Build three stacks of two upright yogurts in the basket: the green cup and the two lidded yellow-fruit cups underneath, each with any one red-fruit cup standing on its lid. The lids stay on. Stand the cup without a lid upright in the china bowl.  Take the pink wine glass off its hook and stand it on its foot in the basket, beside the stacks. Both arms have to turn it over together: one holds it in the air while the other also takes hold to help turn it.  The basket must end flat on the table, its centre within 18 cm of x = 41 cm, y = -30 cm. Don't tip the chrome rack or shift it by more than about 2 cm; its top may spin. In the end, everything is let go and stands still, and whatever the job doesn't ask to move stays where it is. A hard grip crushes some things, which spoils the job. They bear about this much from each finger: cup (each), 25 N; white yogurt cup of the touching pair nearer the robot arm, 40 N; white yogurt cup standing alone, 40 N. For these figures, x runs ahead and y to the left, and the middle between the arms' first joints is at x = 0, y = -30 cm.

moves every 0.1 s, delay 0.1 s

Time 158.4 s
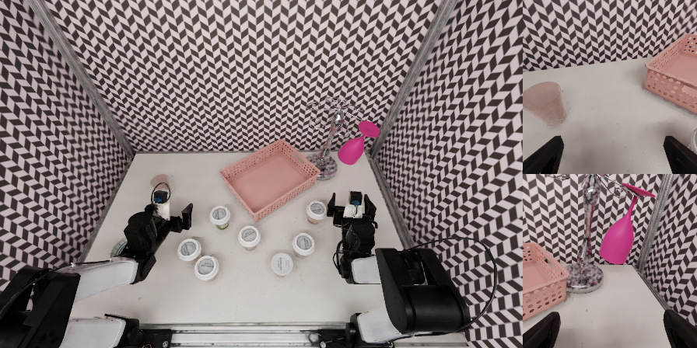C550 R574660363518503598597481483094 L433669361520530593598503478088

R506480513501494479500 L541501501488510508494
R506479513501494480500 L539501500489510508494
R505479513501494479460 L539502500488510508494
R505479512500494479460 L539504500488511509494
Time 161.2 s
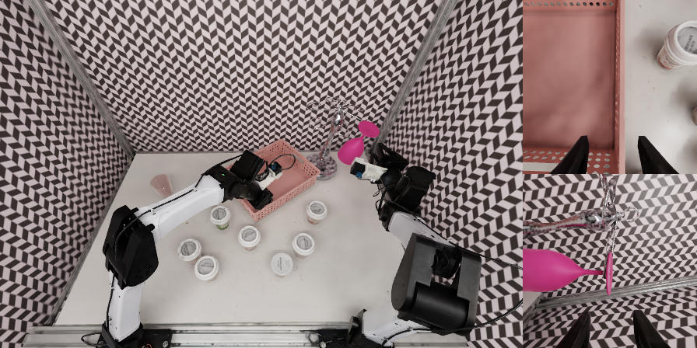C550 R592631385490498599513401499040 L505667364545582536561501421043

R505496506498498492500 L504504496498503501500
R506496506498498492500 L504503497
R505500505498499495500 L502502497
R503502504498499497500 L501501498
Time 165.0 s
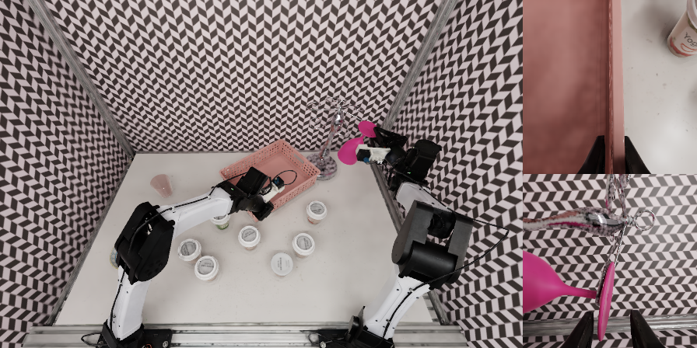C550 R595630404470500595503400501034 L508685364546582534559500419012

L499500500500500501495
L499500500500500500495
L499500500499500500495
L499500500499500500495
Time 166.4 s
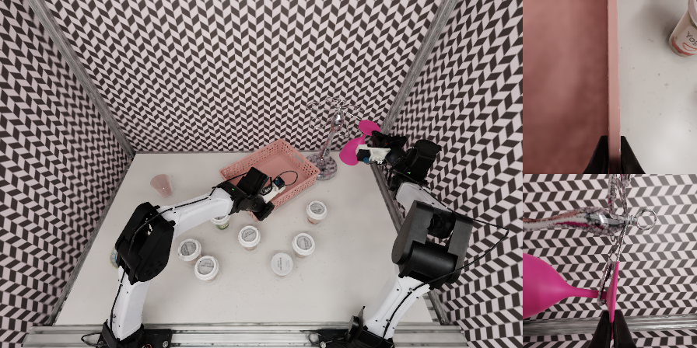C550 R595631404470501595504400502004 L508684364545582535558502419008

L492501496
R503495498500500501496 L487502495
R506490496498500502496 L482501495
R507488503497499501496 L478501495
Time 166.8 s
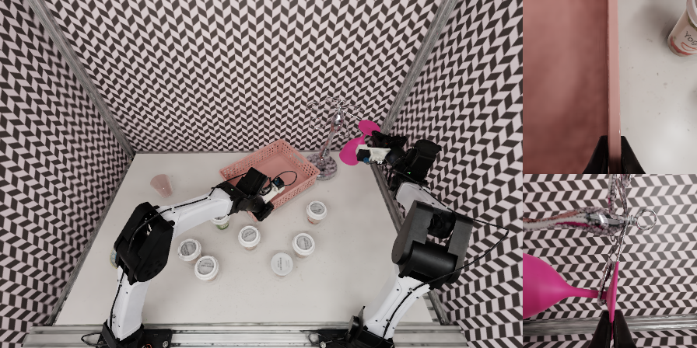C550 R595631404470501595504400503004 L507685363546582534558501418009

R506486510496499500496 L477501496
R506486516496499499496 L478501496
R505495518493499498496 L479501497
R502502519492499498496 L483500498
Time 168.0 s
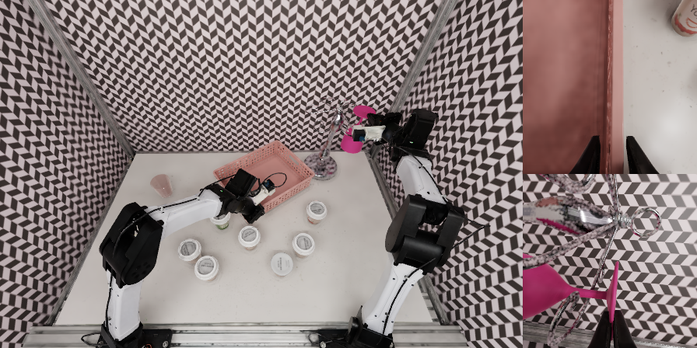C550 R591624417470516594491401514004 L499687360545584529559496419041

R481488493498501495496 L503491505506501500500
R483485486499501497496 L504491506506501500500
R481486481 L504491506506501500500
R482488475 L503492507505501500500
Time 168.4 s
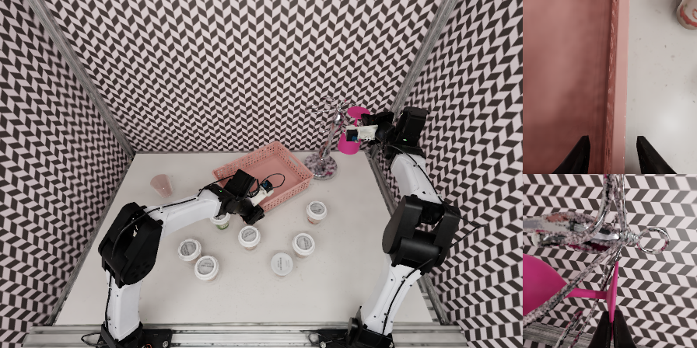C550 R586623417472519594488402516004 L498687361545584530559497420041

R485489472499500501496 L503492506505501499500
R494490470 L504493505504501499500
R501490471 L504493505504500498500
R503489476 L504496503
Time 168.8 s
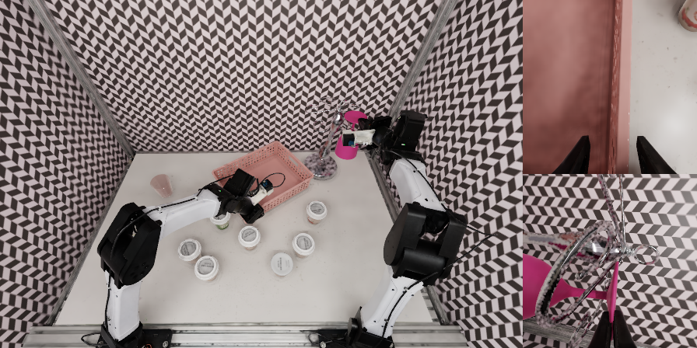C550 R583624410472521594489402518004 L498685362545583533559500419041

R504489479503498502496 L503498501
R506489480504498502496
R505486479505498502496 L501501498
R503483481505498502496 L500502498
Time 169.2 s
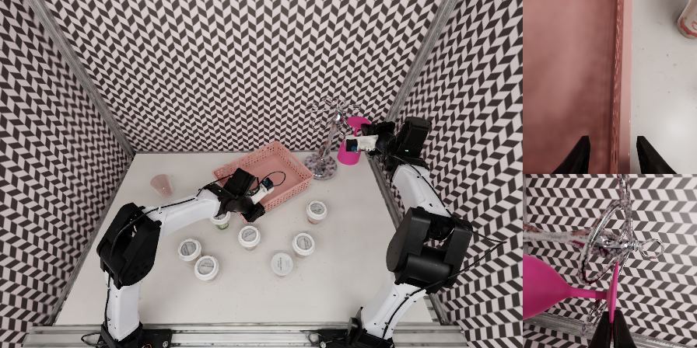C550 R586627406473522594490403520004 L499685363546582534559501419041

R500479484506497501496 L499502498
R500479485506498501496 L499502499
R501480484506498501496 L499502499
R502481483506498502496
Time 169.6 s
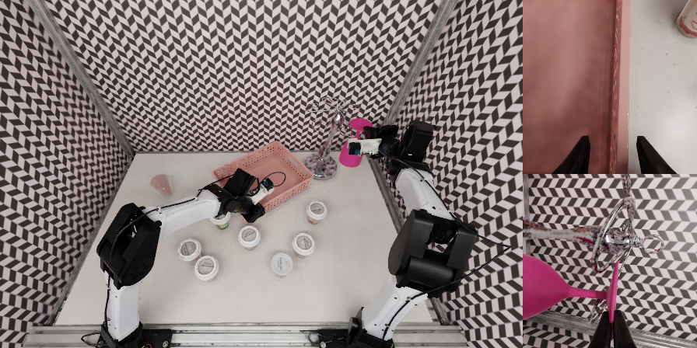C550 R588627404473521594490402519004 L499685362546582534559501419041

R502480483506498502496
R500480486506498502496
R497479488505498501496
R496479490505498501496
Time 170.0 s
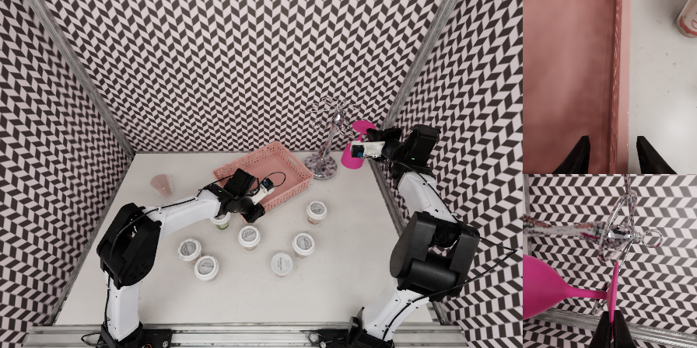C550 R589627402473519594491402517004 L499685362546582534559501419041

R496480490504498501496
R496480490504498501496
R496480490504498501496
R497483492504498501496
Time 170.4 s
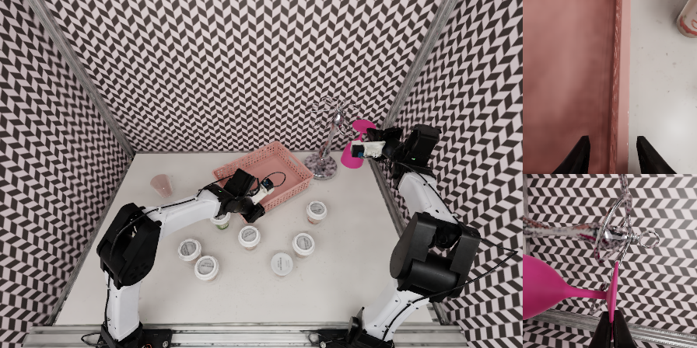C550 R589624401472518594492402516004 L499685362546582534559501419041

R498490495
hold
R500505501
R501505501
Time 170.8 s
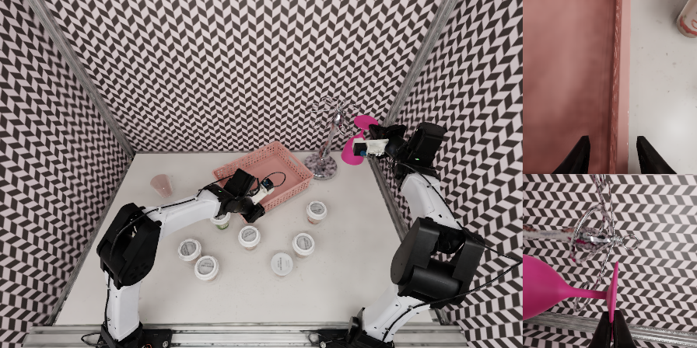C550 R588621399470514594492401512004 L499685362546582534559501419041

R501504501
R501504501
R501503501
R501503501
R501503501
R501503501
R501503501
R501503501
R501503501
R501503501
R501503501
R501503501
R501503501
R501503501
R501503501
R501503501
R501502501
hold
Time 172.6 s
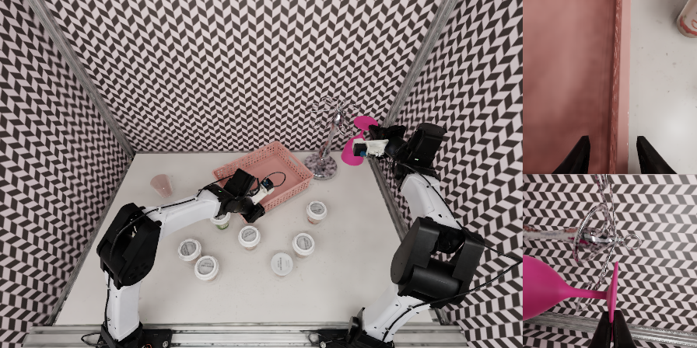C550 R588621399470515594492401513004 L499685362546582534559501419041

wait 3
L500490500
L500481500
L498467499498498496500
L497453500498496491500
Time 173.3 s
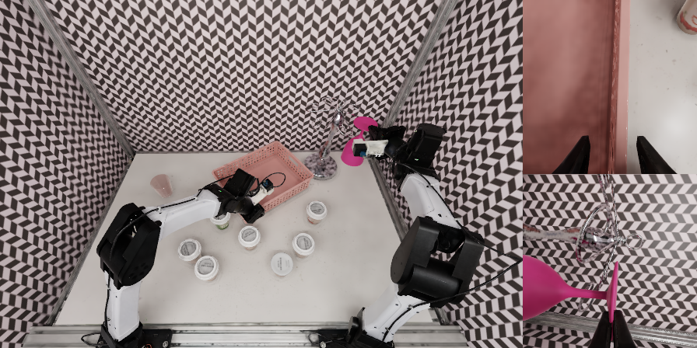C550 R588622399470515594493401513004 L498684361545583532559499419041

L494452498497493484500
L491459498496490480500
L488472497494488478540
L490481497493487476540
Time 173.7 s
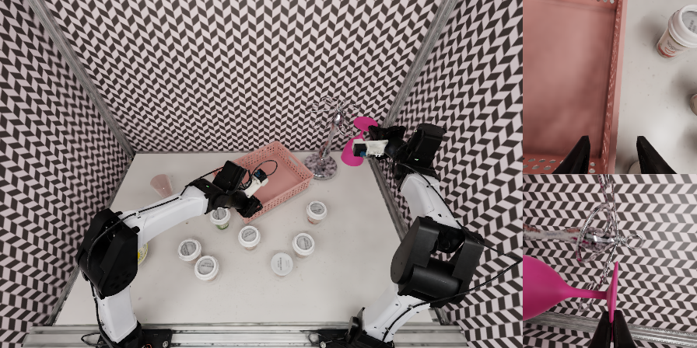C550 R588622399470515594493401513004 L495672359555576534565486425060

L493480499494487475533
L495474501495487473513
L496468503497487472507
L495465503498487471500
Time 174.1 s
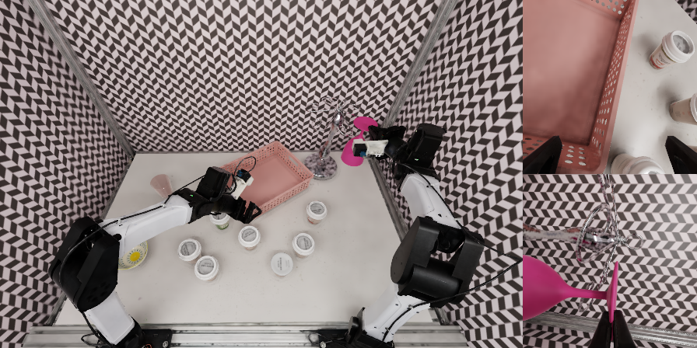C550 R588622399470515594493401513004 L491670357565566536570465438092

R505498491 L495466503498487472500
R511497483 L494466503497487472500
R517497471 L495467504498487473500
R517497460 L494468504498488474500
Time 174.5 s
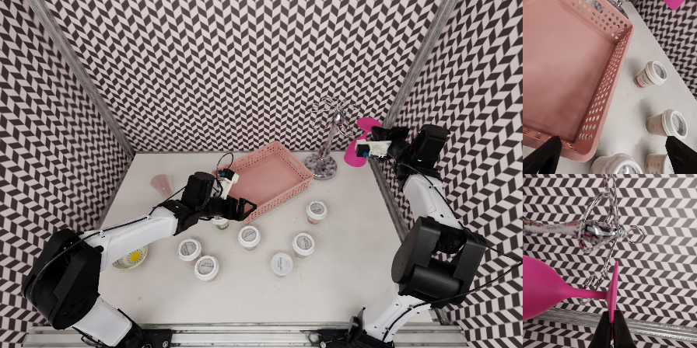C550 R594624397473516595493401515004 L487664355574552543567445451093

R508491462502497500496 L496471505500490479500
R487484463502496505496 L496472506500491480500
R468482465501496510496 L495472506500491481500
R459484465500496514496 L493474504500491481500
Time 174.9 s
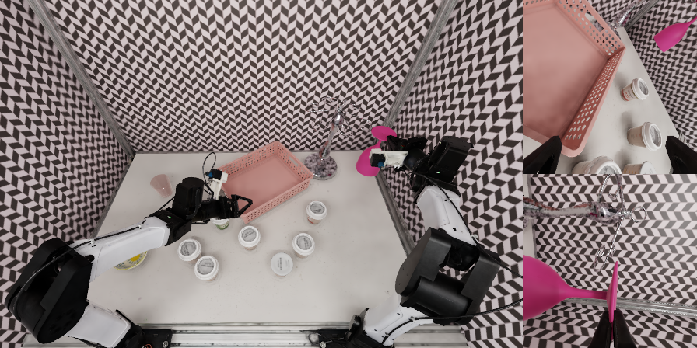C550 R598623386475516595497401516004 L485660354578540549560431460093

R454481468500497517496 L493475504500491481500
R454482471499498518496 L493474504500491481500
R454484473498500520496 L492474504500490482500
R468489480498501515496 L493477505502492486500
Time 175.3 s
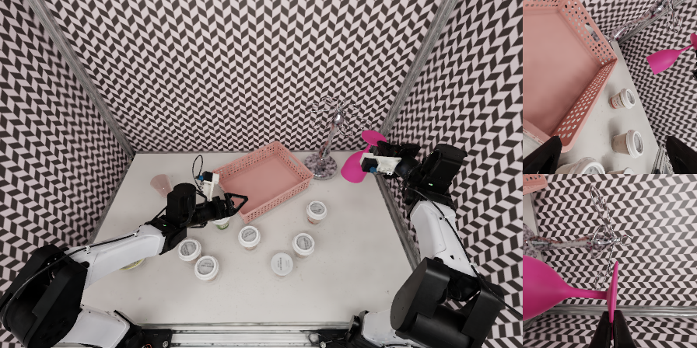C550 R584618377470513595511402517004 L483656353579530553551420469093

R470491480498502516496 L492477506502491486500
R469493479497503518496 L491477506501490485500
R462495475495503520496 L489478505500489484500
R469492480497502516496 L491479506501491487500
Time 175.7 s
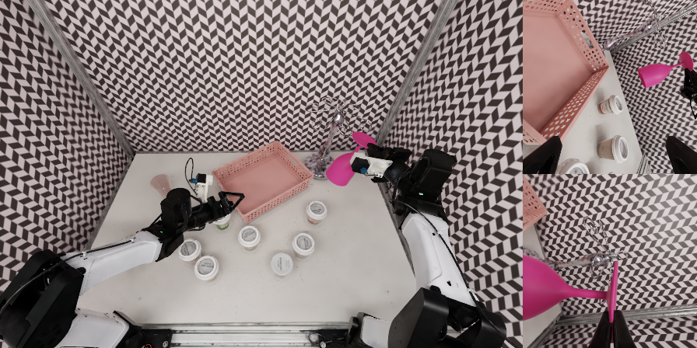C550 R574616372470512595525405520004 L481653352579522558543413475093

R471492481497503516496 L491478506502490486500
R469498482496504518496 L490478506501489485500
R464502480494504521496 L488478504500488484500
R458500481494503522496 L487476504500488482500
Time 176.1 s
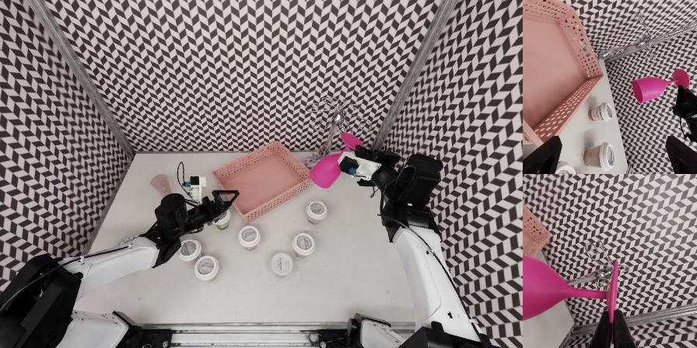C550 R562614366468510594538410522004 L479650352576515564534408481093

R461499484495505522496 L487474503500488481500
R464501487495506522496 L489475502500488482500
R465506491494507522496 L489475502500488482500
R466506494495508523496 L489475502500488481500
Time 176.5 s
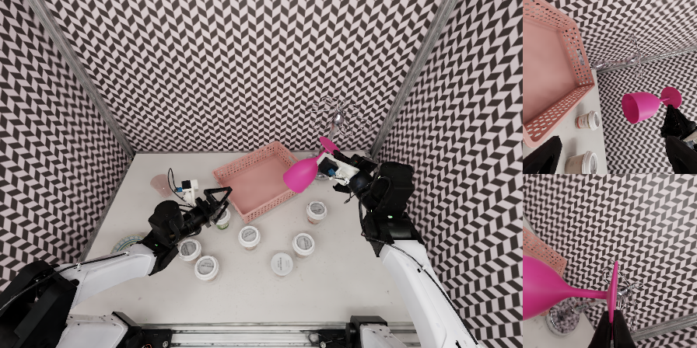C550 R546613362466509594553420527004 L476646352571506571521403487093

R466505496496508523496 L487476502499488481500
R466503498497508523496 L487477502499488481500
R467501501499509523496 L486477501499488482500
R467502504499509523496 L486478501499488482500
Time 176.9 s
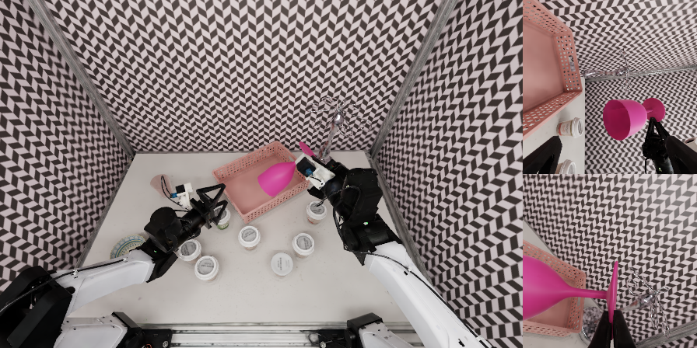C550 R531616361467510594567433530004 L473642351564498577506400493093

R480501503500508518496 L488482502500490486500
R480499503500508519496 L488483502499490486500
R476496502501507520496 L488483502499490486500
R471496502501506520496 L488483500499490485500
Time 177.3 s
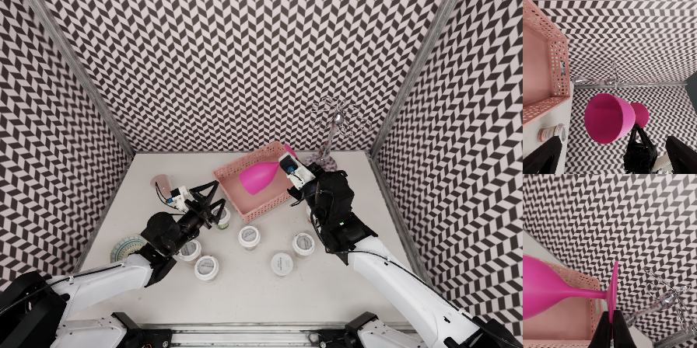C550 R522620362471510595577444529004 L471639351557493582494400496093

R476493501502504517496 L490485501500491488500
R484486502504505517496 L490488501500491489500
R487480501505505517496 L491489502500492491500
R486478501505505516496 L491489501500493491500
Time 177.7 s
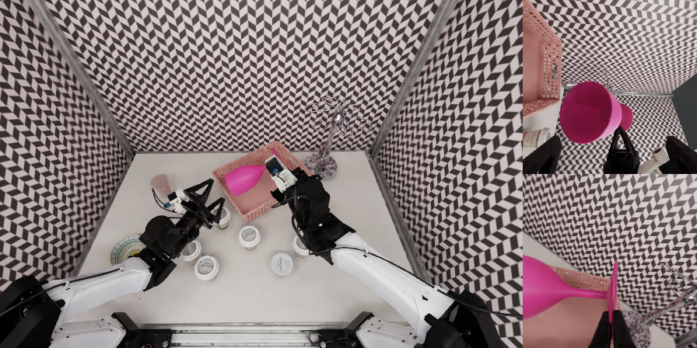C550 R514625363473511596583453529004 L469637350551489585484401497093

R485480500505503515496 L492489501500494492500
R488481500505503513496 L493490501501494493500
R493482500505502512496 L494492501501495495500
R493482499505502511496 L495493501501496496500
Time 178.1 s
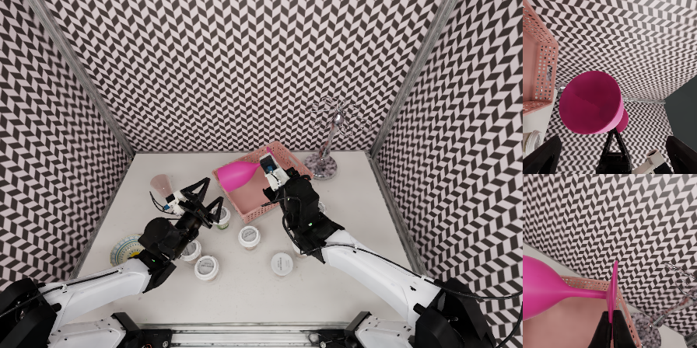C550 R509625363474510596587458528004 L468635350547488587478402498093

R492482499505501511496 L495493500501496496500
R490482499504501511496 L495493500501496496500
R489484499504501510496 L496494500500496496500
R492483499504501509496 L496495501501496496500
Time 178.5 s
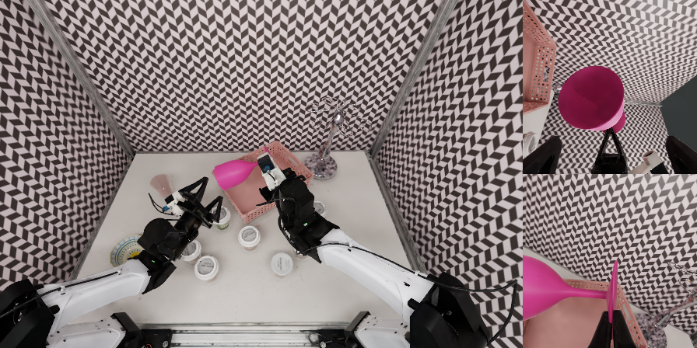C550 R507624364475509596588462527004 L467634350545487588475403498093

R496484498504501508496 L497496501501497497500
R498483498505501508496 L497497501501497498500
R498483498505500507496 L498497501
R498483498505500507496 L498497501
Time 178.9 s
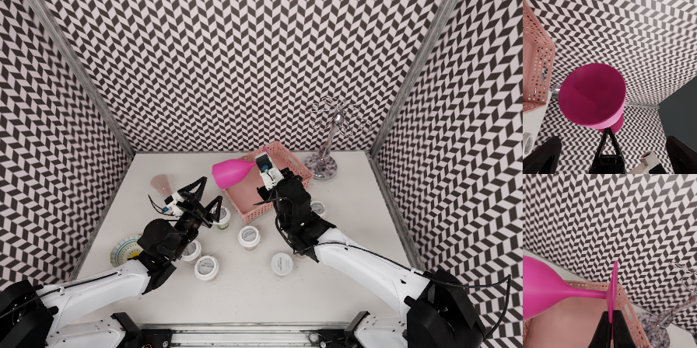C550 R507624364475508597589463526004 L466634350544486589474404498093

R498485498504500507496 L498497501
R498486498504500506496 L499498501
R499489498503500504496
R500492499502500502496
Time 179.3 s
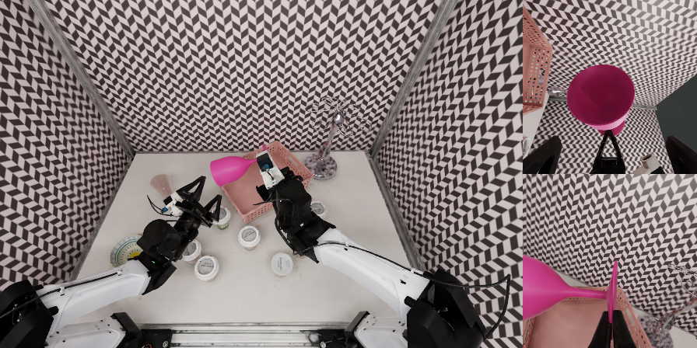C550 R506622364475504597591467525004 L466632350542485590473404496093

R500495499
R501498499 L501502501
L501502501
hold
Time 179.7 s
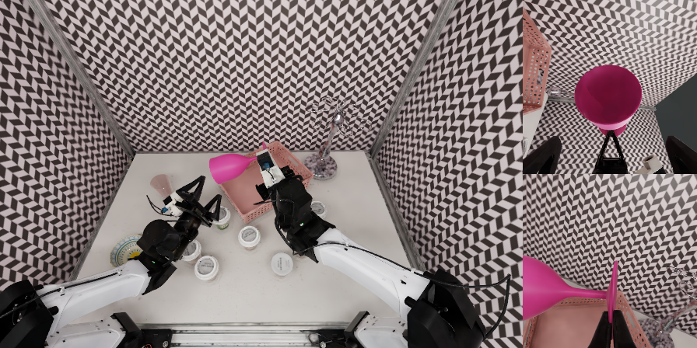C550 R506621364475503597591467525004 L466633350542485590473404496093

hold
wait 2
L504499508
L507498515501500498500
L512494524501501497500
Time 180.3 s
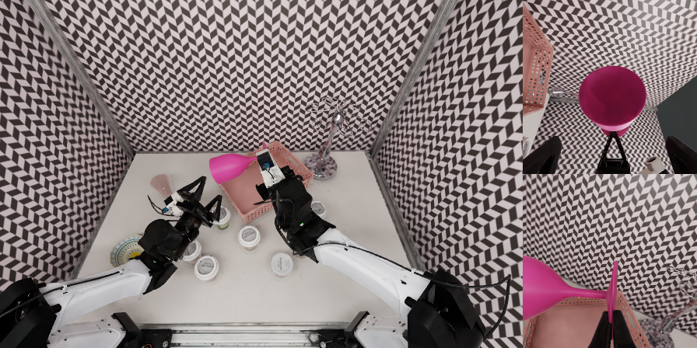C550 R506620364475503597591467524004 L467635352542487590474404498093

L514487528503501496500
R500502500 L512482527504501495500
R500503500 L511483525503502495500
R499503500 L511486522502502496500
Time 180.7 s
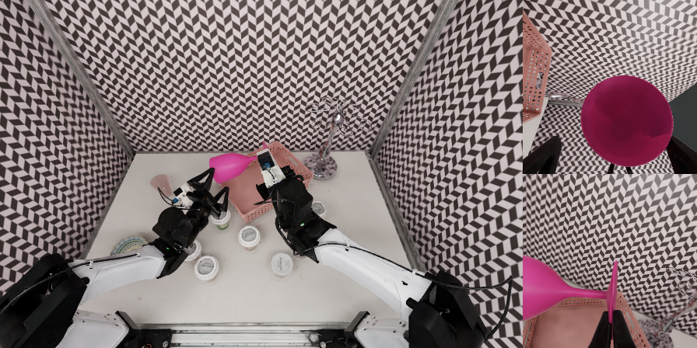C550 R506620363475503597591468524004 L471633360541485590472404496093

R499502500 L511488522501502497500
R499502500 L510491520
R499502500 L508492518
R499502500 L505496512
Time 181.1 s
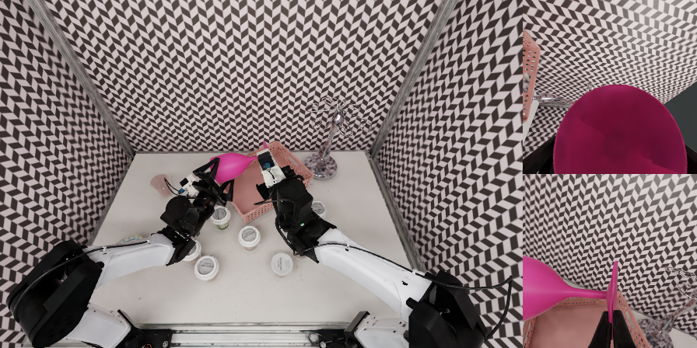C550 R506620363476503597592467524004 L475630367541482589470405494093

R499502500 L503499507
R499502500 L502500503499502500495
L502500503499501500495
L501500503499501500494
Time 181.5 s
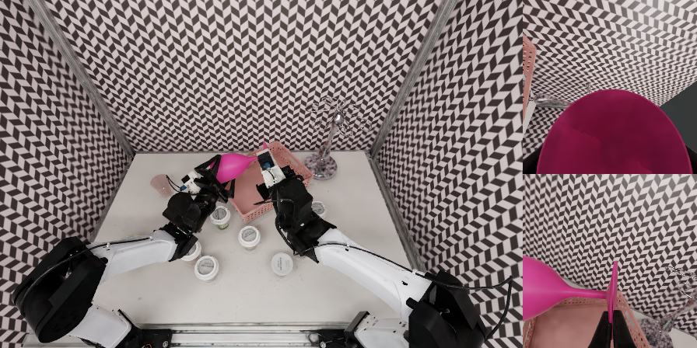C550 R506620363476503597591467524004 L475630368541481589470405494089

L501500503499501500494
L500501502499501500494
L501501501499501500494
L501501500499500500494
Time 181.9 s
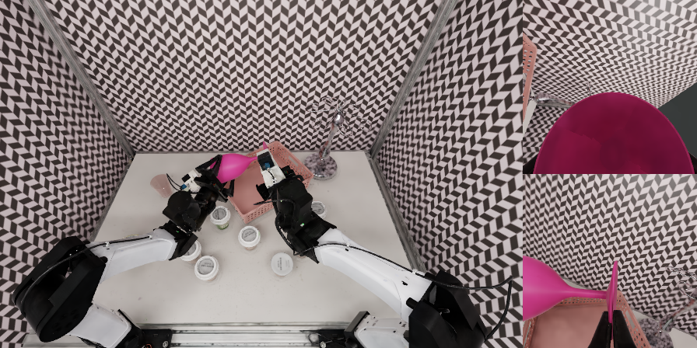C550 R506620363476503597591467524004 L475630368542482589470405496081

L501500500500500500494
L500499500500500500494
L500499500500500500495
L500499500500500500495
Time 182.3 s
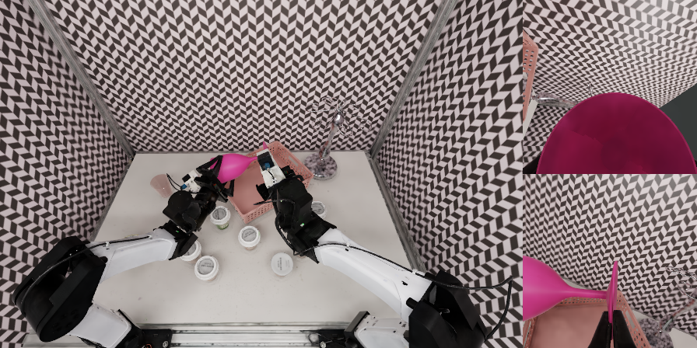C550 R506620363476503597591467524004 L475630368542483589470405496079

L500499500500500500507
hold
hold
hold
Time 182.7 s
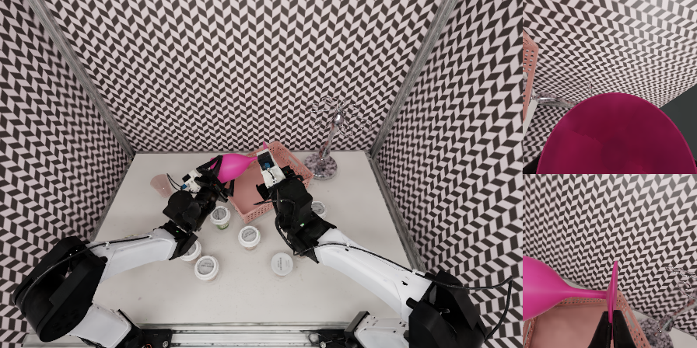C550 R506620363476503597591467524004 L475630369543483589470405496079

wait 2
R500503501499500503496 L499498500500500503500
R500504501499500506496 L499496500500500505500
R500508501498499511496 L498494499499500511500
R500511501498499516496 L497492498498499516500
R499515501497498522496 L496489498498499522500
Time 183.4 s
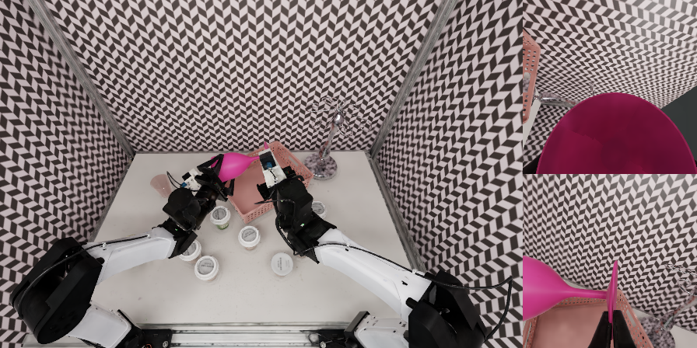C550 R507621364477503597594474523004 L476629369544487589476403498079

R498517501497498525496 L496488498497499525500
R497519501496498527496 L497489498497499526500
R496520501496498527496 L497491498496499527500
R494521501495497527496 L498492497496499527500
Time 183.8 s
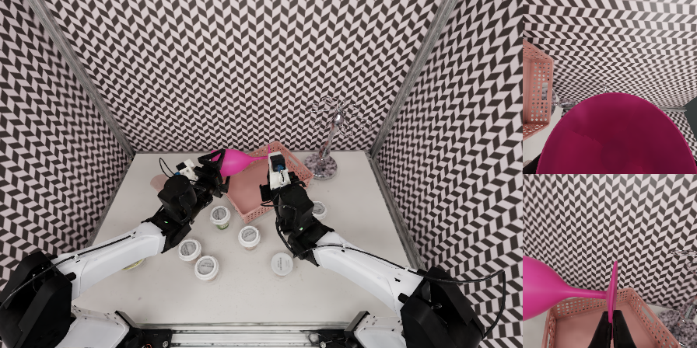C550 R508624364477499597597498523004 L475625369545500589500400500079

R493521500496497527496 L499491497496500527500
R492519499496497526496 L499492496496499526500
R492517499496497524496 L498492496497499523500
R492515498497497520496 L498494495498499520500
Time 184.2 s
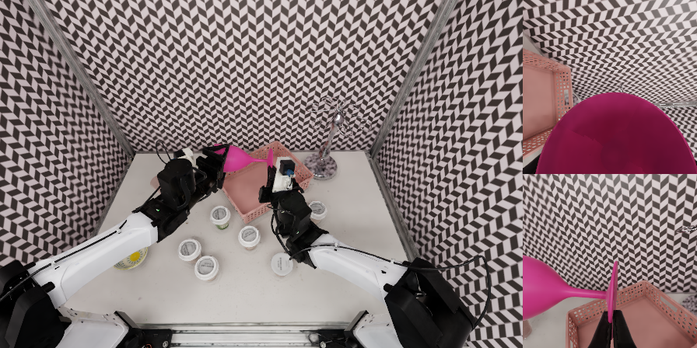C550 R507629364478497597595523523004 L476622370544516589525403505079

R492514498497498519496 L499494495498499518500
R492514497497498518496 L500495495498500518500
R494511498498498515496 L501495496499500515500
R496512498498499513496 L502498497499500513500
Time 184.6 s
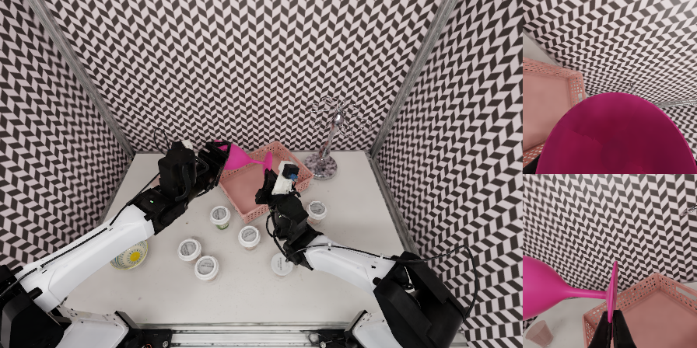C550 R505631364477494597589539524004 L475618369540524588541409507079

R496513499497499512496 L503501499499500512500
R497512499497500509496 L503502499499500509500
R498509499498500506496 L502503499500500506500
R499508499498500503496 L503503499500500503500
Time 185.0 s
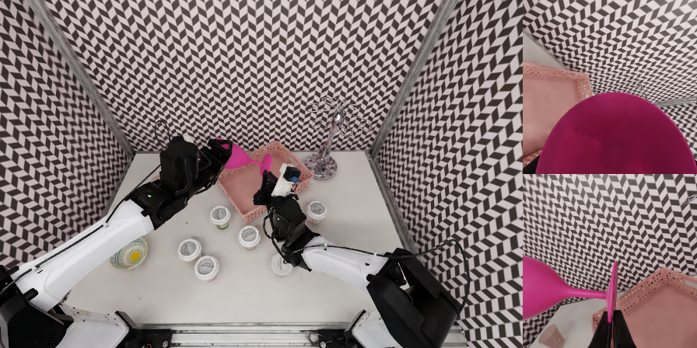C550 R504632364477494597586546523004 L475618369538529588548412508079

R500507500 L503503499
R500506500 L503502499
R500506500 L503502499
R500506500 L503502499
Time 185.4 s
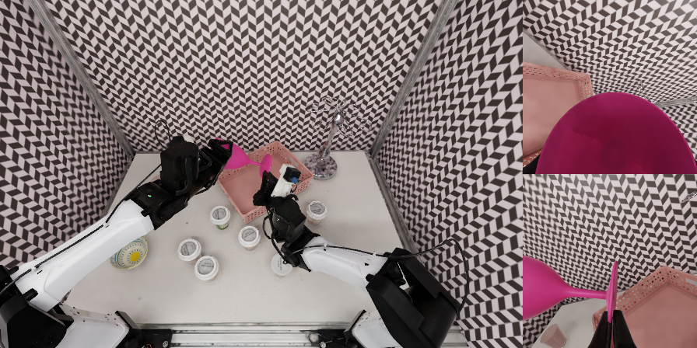C550 R504633363477494597585547523004 L475618369537529588548413509079

R500505500 L503502500
R500503500 L502501500
hold
L501499499
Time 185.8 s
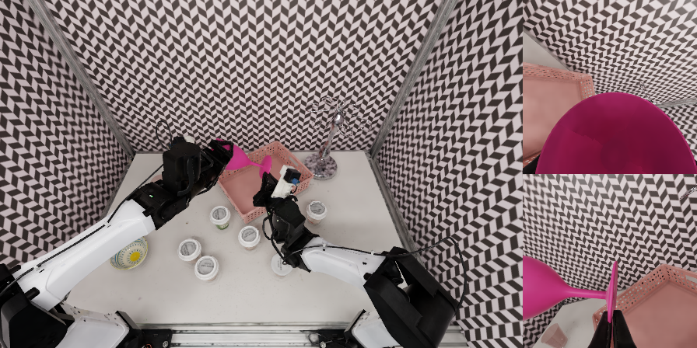C550 R504634363477495597585548523004 L475619369536530588549414509079

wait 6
R500500500500500500536
R500500500500500500536
R501500500500500500524
L496499502
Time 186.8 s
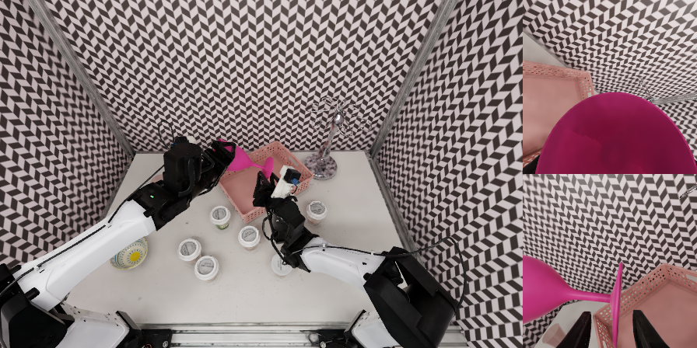C550 R504634363477495597584549523039 L477619368539530587550414507079

L494499503
L495498503
R503501491 L496498502
R505502482 L497499501
R509503468500500499500 L497499501
